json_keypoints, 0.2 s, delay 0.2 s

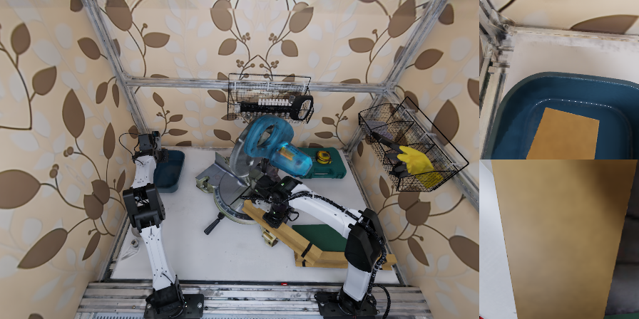R 258 -62 115, 0 -1 -100, 75 -66 1, 30. L 616 464 112, 69 5 -72, 6 -100 0, 26. Camera -92 96 909, 65 -2 -76, -1 -100 2
{"right": {"points": [258.2, -60.5, 234.6, 239.2, -45.3, 114.5, 276.8, -78.0, 114.7]}, "left": {"points": [533.1, 458.6, 199.1, 617.2, 441.3, 112.1, 614.2, 487.1, 112.3]}}

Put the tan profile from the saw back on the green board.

{"right": {"points": [208.9, -118.8, 251.4, 195.7, -113.4, 131.4, 221.4, -126.9, 131.5]}, "left": {"points": [542.0, 460.5, 150.3, 624.9, 453.1, 62.9, 623.5, 478.3, 63.0]}}
